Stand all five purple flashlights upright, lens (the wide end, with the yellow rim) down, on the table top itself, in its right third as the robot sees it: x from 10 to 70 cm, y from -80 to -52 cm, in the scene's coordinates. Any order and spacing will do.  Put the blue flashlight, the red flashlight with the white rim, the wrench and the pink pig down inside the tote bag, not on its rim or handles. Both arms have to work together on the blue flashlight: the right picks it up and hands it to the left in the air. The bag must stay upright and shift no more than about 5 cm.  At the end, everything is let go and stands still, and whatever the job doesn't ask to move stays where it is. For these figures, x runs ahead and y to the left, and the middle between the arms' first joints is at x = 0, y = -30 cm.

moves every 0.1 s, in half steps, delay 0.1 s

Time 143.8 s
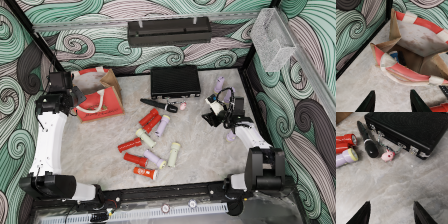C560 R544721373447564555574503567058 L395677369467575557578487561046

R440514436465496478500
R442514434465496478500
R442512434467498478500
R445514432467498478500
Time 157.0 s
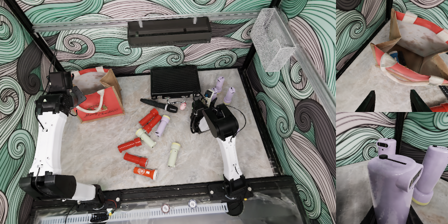C560 R563737410562509578579492439035 L395677369467575557578487561046

R516476505520510505490
R516478505518510503490
R516484505516508503490
R516490505514508503490
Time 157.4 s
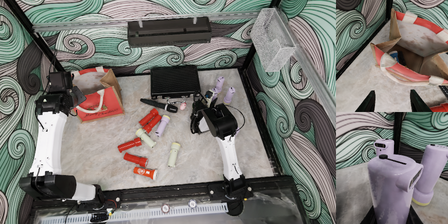C560 R563737410562507578578495438035 L395677369467575557578487561046

R516492503512508503490
R516492503510508503490
R516492503508508501490
R514492503508508501490
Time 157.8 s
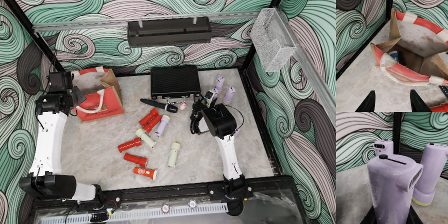C560 R563738410563505578578497437035 L395677369467575557578487561046

R516492501506508500490
R516492501506508500490
R514492501504508500490
R514492501504506500490
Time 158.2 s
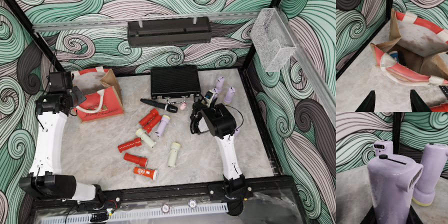C560 R563738411563505577578498437035 L395677369467575557578487561046

R512492501504506500490
R508492501
R502492500
R498492500
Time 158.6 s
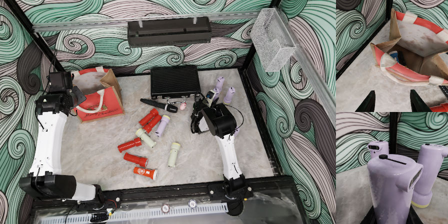C560 R565738410565504576576498435035 L395677369467575557578487561046

R498492502
R496492502
R496492502
R496494502
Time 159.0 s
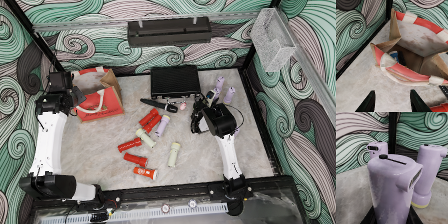C560 R565737410566504575575499434035 L395677369467575557578487561046

R496494502
R498496502
R498496500
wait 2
R498498500500498500527
R500498500500498500527
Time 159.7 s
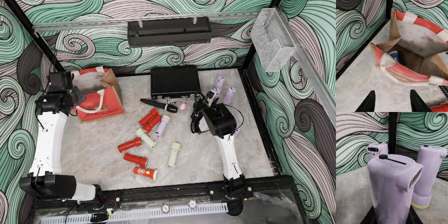C560 R565737410566503575575499434039 L395677369467575557578487561046

R500498500500498500517
hold
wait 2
R491492489
R481482479
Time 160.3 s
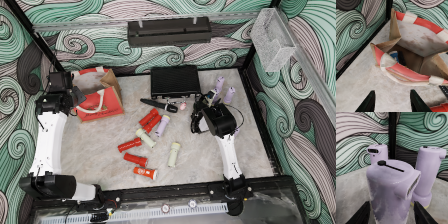C560 R565737410566503575575500434060 L395677369467575557578487561046

R470464464
R459446455
R449444448500502502500
R450452444496502504500
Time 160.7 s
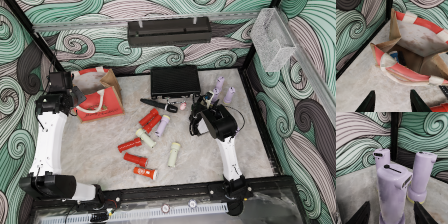C560 R560731406564503577577500436060 L395677369467575557578487561046

R446472446488500505500
R442488446481498507500
R437502450477496508500
R436514447473494510500
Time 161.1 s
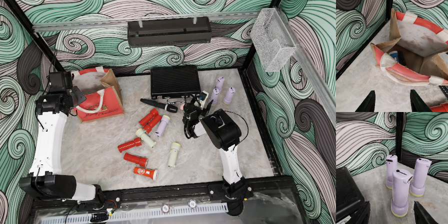C560 R549724399560507580580501440060 L395677369467575557578487561046

R436524447471494510500
R435524451471494510500
R435522451471494510500
R435520449471494510500
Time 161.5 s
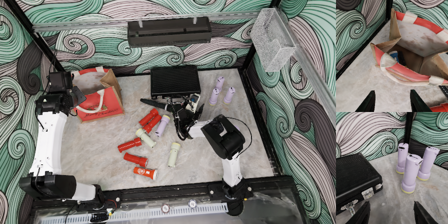C560 R536725392553520582584500446060 L395677369467575557578487561046

R436520447469494512494
R436518447469494512494
R438516446469494512495
R440518444467496512500
